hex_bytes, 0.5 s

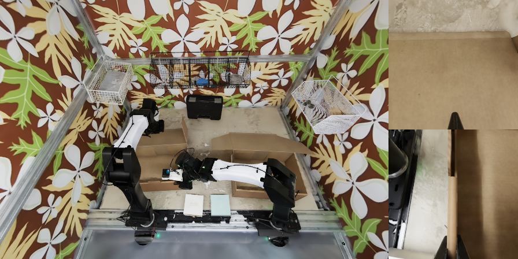R -116 766 249, -64 77 -3, -4 0 100, 9. L -227 725 531, 6 94 34, 100 -8 2, 0. Camera 878, -3 80 59, 100 4 0

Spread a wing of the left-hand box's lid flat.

800800800800800800F0B7F3A9B84B7047B07A4FFF
